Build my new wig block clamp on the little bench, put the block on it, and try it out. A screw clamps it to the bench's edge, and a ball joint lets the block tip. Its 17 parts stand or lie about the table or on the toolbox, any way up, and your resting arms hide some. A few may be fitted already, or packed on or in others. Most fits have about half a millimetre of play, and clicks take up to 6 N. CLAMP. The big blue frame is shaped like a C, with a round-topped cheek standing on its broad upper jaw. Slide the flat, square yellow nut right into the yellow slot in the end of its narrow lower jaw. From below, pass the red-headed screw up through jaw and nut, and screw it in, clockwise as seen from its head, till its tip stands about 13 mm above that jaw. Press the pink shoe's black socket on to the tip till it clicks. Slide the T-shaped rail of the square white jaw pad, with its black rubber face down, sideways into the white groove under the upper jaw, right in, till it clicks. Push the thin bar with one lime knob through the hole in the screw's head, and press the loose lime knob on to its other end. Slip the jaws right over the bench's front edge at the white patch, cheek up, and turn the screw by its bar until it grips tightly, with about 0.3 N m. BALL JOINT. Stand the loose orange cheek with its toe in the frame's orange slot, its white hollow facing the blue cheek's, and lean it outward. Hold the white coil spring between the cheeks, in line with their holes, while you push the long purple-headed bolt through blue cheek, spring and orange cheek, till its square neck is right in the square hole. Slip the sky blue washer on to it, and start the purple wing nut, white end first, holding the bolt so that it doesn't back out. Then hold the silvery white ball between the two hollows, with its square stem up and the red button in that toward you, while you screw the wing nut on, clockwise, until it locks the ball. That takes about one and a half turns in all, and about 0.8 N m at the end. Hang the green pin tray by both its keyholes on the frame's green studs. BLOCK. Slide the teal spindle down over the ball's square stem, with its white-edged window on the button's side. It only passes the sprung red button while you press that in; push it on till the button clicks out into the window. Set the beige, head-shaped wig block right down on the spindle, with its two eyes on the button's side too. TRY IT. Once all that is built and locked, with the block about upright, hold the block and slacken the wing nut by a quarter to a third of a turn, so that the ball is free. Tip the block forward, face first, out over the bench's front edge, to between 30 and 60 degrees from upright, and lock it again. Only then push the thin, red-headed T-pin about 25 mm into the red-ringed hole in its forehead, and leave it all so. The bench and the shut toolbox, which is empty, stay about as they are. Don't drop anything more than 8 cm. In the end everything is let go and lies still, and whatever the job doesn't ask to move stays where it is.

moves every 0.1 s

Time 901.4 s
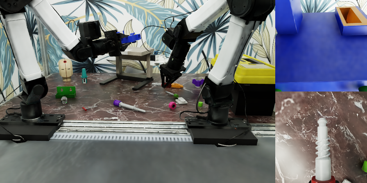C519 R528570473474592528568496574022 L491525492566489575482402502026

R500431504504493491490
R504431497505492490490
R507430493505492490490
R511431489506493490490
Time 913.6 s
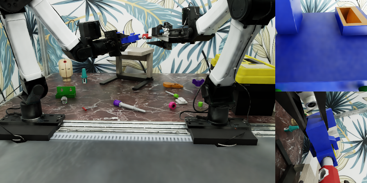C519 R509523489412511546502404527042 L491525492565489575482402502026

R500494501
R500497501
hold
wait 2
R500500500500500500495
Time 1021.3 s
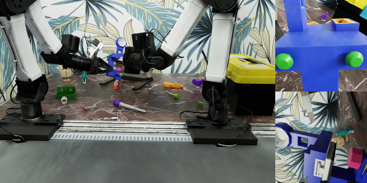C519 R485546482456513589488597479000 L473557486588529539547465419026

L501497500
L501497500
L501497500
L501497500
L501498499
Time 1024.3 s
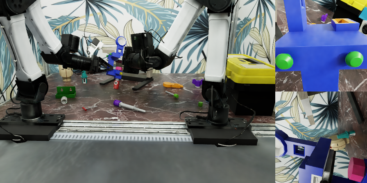C519 R485546486457513589486597479000 L473556486588527539547466418026

hold
hold
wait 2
R499502498
R498502496
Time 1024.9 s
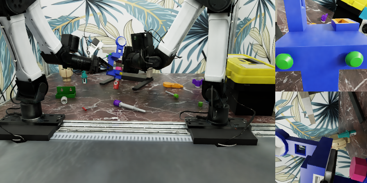C519 R484546486456513589486597479000 L473556486588528539547466419026

R498502496
R498503497500499500500
R499504500
R499505502499498500500
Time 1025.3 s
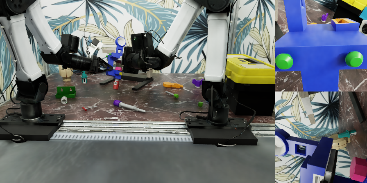C519 R484546487456512589486597480000 L472556486588528539547465419026

R498506503
R498507504498497500500
R498508505498498500500
R499508505498498499500 L502498499
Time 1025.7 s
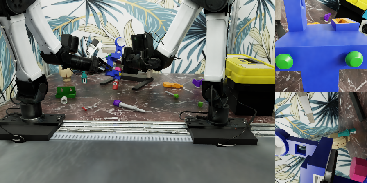C519 R483547487454512588486597479000 L472557487587529541549465420026

R499507504 L502498498
R500507502 L503497497501503499490
R500506502 L504497497501503499490
R501507501 L504497497501503499490
R501507501 L504497497501503499490
R501507501 L503497497501503499490
R501506501 L503497497501503499490
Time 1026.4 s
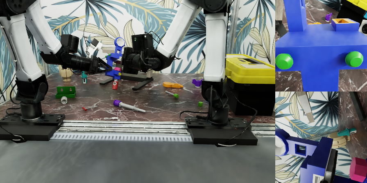C519 R483547488453512587485597479000 L471557487586529542550466420026

R501506501 L503497497501503499490
R501506501 L503497497501503499490
R501506501 L503497497501503499490
R501506501 L503497497501503499490
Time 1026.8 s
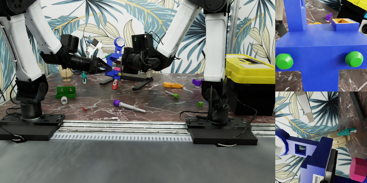C519 R483547488453512587485597479000 L471557487586529542550466421026

R501506501 L504497497501503499490
R501506501 L504497497501503499490
R502505498499502498500 L503497497501503499490
R504504495499503498500 L503497497501503499490
R504504495499503498500 L503497497501503499490
R504502492499503498500 L504497497501503499490
R504501490499503498500 L503497498
R505499488499502498500 L503498498
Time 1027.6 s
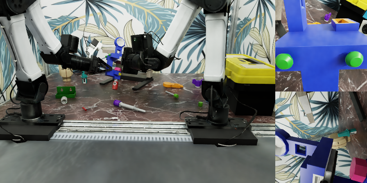C519 R483547488455512588485597479000 L471557487587529541549465420026

R506498488500502498500 L502498499
R506498489 L502498500
R505499491
R504500492
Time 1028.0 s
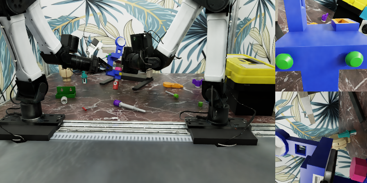C519 R484546487456512589486597480000 L472556486588528539547465419026

R504500493 L500500502
R504500493 L500500502
R504500493 L500500502
R503500494 L499500503
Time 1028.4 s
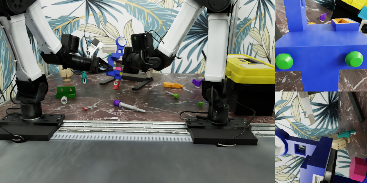C519 R484546486456512589486597480000 L473556486589527538545466418026

R502501496 L498500504
R501501498 L497500505
L497500505500497501490
L496500506500497501490
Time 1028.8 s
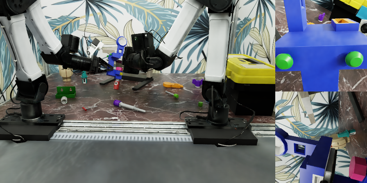C519 R485546485456512589486597480000 L473556485589527537544466417026

L497501505499497501490
L496502505499496501490
R500498500 L495505505498495501490
R499496501 L494506506498494502490
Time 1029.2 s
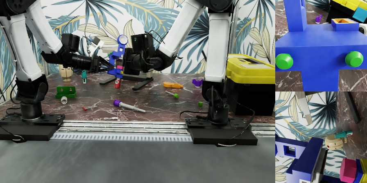C519 R485548485456514589488597479000 L474554485590525535542467416026

R499496501 L494507506498494502490
R499496501 L494507506497494502490
R499496501 L494506505497495502490
R499496500 L495506504497496501490
R499496501 L497505502498497501490
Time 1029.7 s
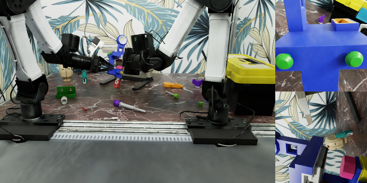C519 R485548485456514589488597479000 L473555486589526537544467417026

R499496500 L497505500498498501490
R499497500 L498505499
R500498500 L499504498
R500498500 L499504498
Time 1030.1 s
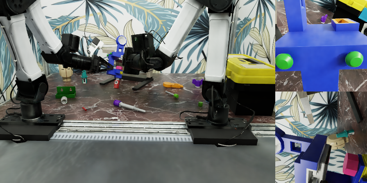C519 R485547485456513589487597479000 L473555487588527539546467418026

L499503498
L499502498
hold
hold
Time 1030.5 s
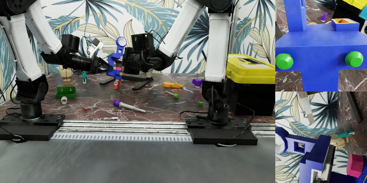C519 R485547485456513589487597480000 L473556486588528539547466418026

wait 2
R499500503
R498500506
R497501508
R495502508
R494504508
R494506509
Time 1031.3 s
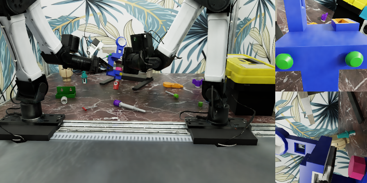C519 R484547486457513589487597480000 L473556486588528539547466418026

R494505509499498500500
R494505509499497501500
R495506509499497501500 L501499499
R496507510499497501500 L501499499
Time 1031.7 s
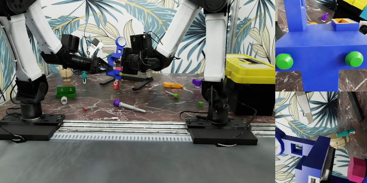C519 R483548487455513588487597479000 L472556486588528539547466419026

R498506509 L501499499
R499506508 L502499498
R500506506 L502499498
R500506506 L501499499
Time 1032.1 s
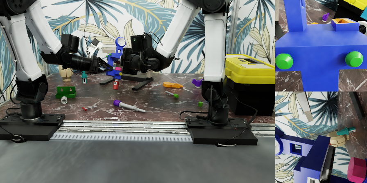C519 R482548488453512587486597479000 L472556487587528539548466419026

R501506506
R501506506
R501505505
R502505504
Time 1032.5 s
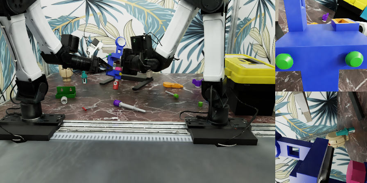C519 R482549489452513587486597479000 L472556487588528539547466419026

R502503502
R500501500
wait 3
R497503502499498500500
R494504505498496500500
R492506507498494500500
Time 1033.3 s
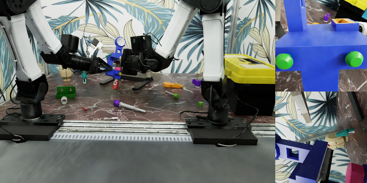C519 R482549490452513587487597478000 L471557487587528541549466420026

R492508508497493500500 L502499498
R492509508497493500500 L504498496500503499490
R492510508497493500500 L505498493500504499490
R492512508497493500500 L506497492500506498490
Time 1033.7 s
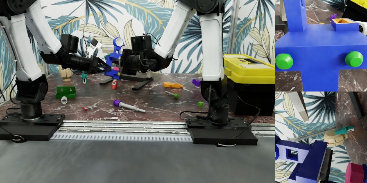C519 R480550493448514584487596476000 L470557490584530545553467422026

R491513508497493500500 L508497490500507498490
R491514508496493500500 L509495488500508498490
R491515508496494500500 L511495487501509497490
R491515508496494499500 L513493485501511497490
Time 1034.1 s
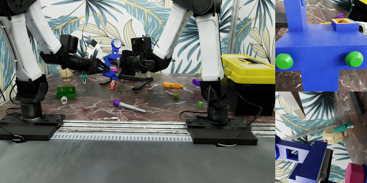C519 R478552495444514582486596474000 L468559491581532549558467426026

R491515508496494499500 L514492483502512496490
R493516509496494499500 L516491481502514496490
R494517510496495498500 L518490480503515495490
R496516508496496498500 L519489478503516495490
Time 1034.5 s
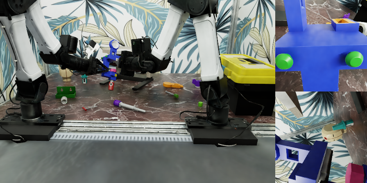C519 R476553497441514579486595473000 L466559493579534552562467429026

R497515505496497497500 L521488477503518495490
R498514503496498497500 L522487475503519494490
R499514503496499497500 L523487475503519494490
R505511499497504496500 L523487475503519494490
R510508495498509495500 L523487475503519494490
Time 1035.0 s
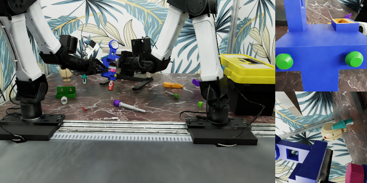C519 R476553498440514579486595473000 L466560493578534553562467429026

R514504491499511494500 L523487475503519494490
R517501487500512494500 L522487475503519494490
R519497484501511495500 L521487477504518494490
R519495483502511495500 L518488480504516495490
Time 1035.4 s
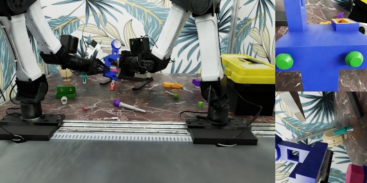C519 R479552494449514585485596475000 L469559490582532547557466425026

R516493483502510495500 L514490484503513496490
R514493483502509495500 L510493487502510497490
R512494482501506496500 L507495491501507498490
R511494481501503496500 L504498494500504499490
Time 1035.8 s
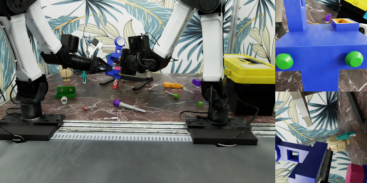C519 R482549490456513589485597479000 L472556488587528541549467420026

R510495481501501497500 L501500497
R508495483
R507495485 L496502504498497501490
R507495486500498499500 L495503506498496501490
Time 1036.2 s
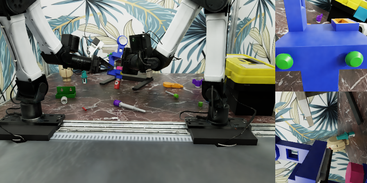C519 R484547486458513590486597479000 L474555484590526535542466416026

R508495487 L494504508498495502490
R508495487 L494505509498494502490
R507495486 L493505511498493502490
R505495486 L493506512498492503490
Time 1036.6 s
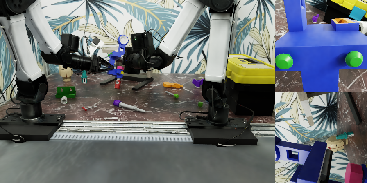C519 R486547484458514590487597479000 L474554483591525533540466415026

R504496488 L493506512498492503490
R503496491 L493506512498492503490
R503496492 L494505511498493502490
R503495492 L496503509499494501490
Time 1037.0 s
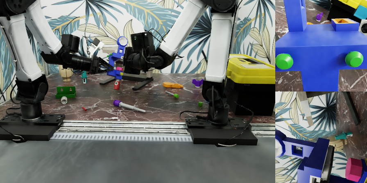C519 R486547484458515590488597478000 L474556484590527535543466416026

R502495492 L497501506500496501490
R501496494 L498500504
R500499496 L499499502
R500500498 L500498501
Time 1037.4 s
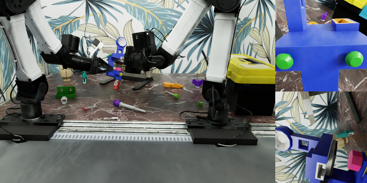C519 R487546482457514589487597479000 L473557486588528538547466418026

L500498501
L501498500
L501498500
L501498500
L501498500
L501498500
L501498500
L501498500
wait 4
R504504499501499491539
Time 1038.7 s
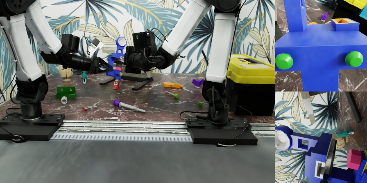C519 R487545482457513589487597479008 L473556486588528539547466418026

R508507499501498483539
R512509497501497476524
R513512496501497471500
R514516495500496468500
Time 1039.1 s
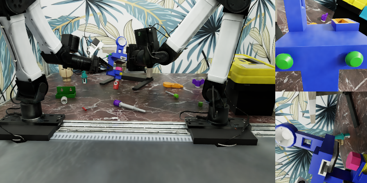C519 R490544481457517589502598482039 L473556486588528539547467418026

R515520495500496467500
R517520494500495466500
R517519494500495467500
R519519493499494467500
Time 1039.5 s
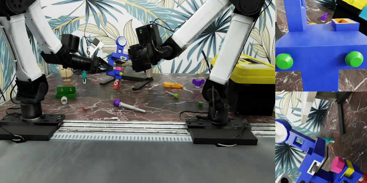C519 R493545479459525588525596485039 L473556486588528539547466418026

R519519492499494467500
R520519491499493467500
R521519491499493467500
R522518491499493467500
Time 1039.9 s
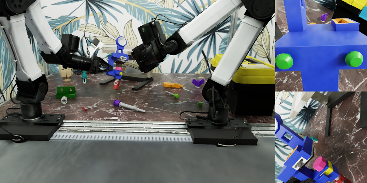C519 R499547476462534586549586488039 L473556486588528539546466418026

R523518490499492467500
R524518490499492468500
R524517491498491469500
R524519494497490470500
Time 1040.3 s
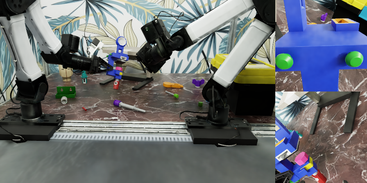C519 R505549473465543583572569495039 L473556486588528539546466418026

R525522498497490470500
R527527506496489471500
R528531510495488471500
R531536512494487471500
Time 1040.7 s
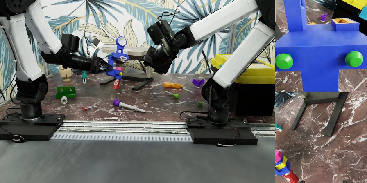C519 R514554476471552580587549500039 L473556486588528539546466418026

R530537510494485472500
R531536508493482474500
R531535507493481475500
R520525502494484483500
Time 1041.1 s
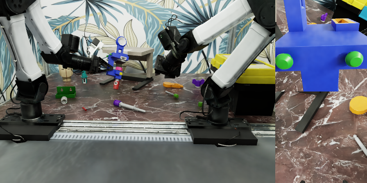C519 R526563481476562574596528507039 L473556486588528539546466418026

R519524499494482484500
R523526499494481484500
R521522499495485487500
R522522496495483487500
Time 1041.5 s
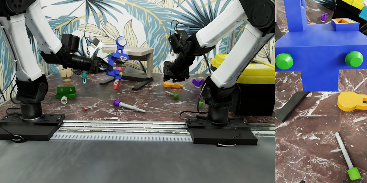C519 R534569482476568569597515518039 L473556486588528539546466418026

R519520494496482489500
R523521495496483489500
R520519493497484491500
R513515493497485493500
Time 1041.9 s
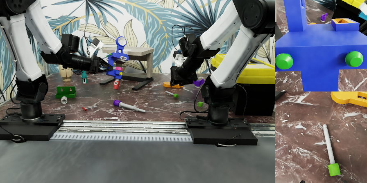C519 R542574482476572565596506529039 L473556486588528539546466418026

R509513493498487494500
R507510494498489496500
R506510494498491497500
R506508495498492498500
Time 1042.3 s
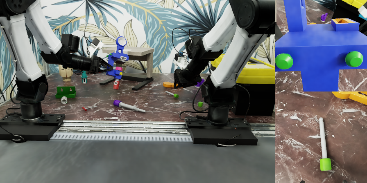C519 R545576481474573563593502536039 L473556486588528539546466418026

R506508495498493498500
R506508495498494498500
R505509495497494498500
R503507495497495499500
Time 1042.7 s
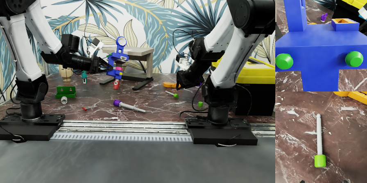C519 R547577481474573563591498541039 L473556486588528539546466418026

R501506496497496500500
R499507495496498501500
R499507495496498501500
R499507495496499501500
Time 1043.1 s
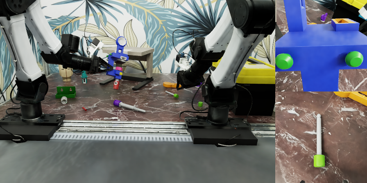C519 R547577481473573562590497543039 L473556486588528539546466418026

R499507495496499502500
R500506496496500501500
R500505496497500501500
R500503497
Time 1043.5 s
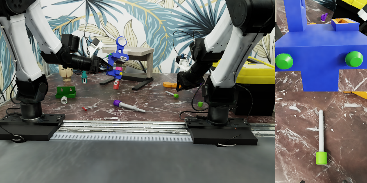C519 R547578480472575560590499543039 L473556486588528539546466418026

hold
hold
hold
hold
R496505511502500500500
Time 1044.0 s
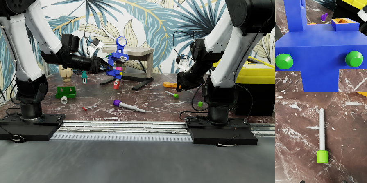C519 R547579479471575560590500543039 L473556486588528538546466418026

R493509519504500500500
R491509526506500500500
R493501524508501500500
R493495523509501501500
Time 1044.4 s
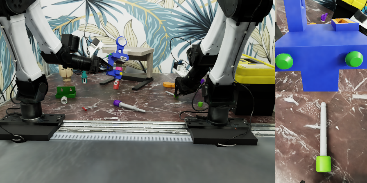C519 R546585482471577557590501544039 L473556486588528538546466418026

R494496520508502501500
R494502516505501501500
R496500513504502500500
R497499511504502500500
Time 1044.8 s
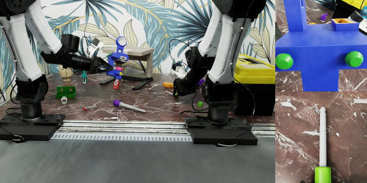C519 R545587485471576558590500544039 L473556486588528538546466418026

R496498511503501500500
R496501510
R497500509
R496498510503501500500
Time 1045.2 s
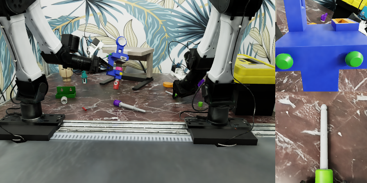C519 R544589485471577557590501545039 L473556486588528538546466418026

R496498510
R496498510
R498498508
R499498506
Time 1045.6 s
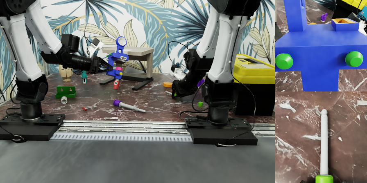C519 R544589486470576558589500545039 L473556486588528538546466418026

R499498505
R499498505
R499498505
R499498505
R500498504
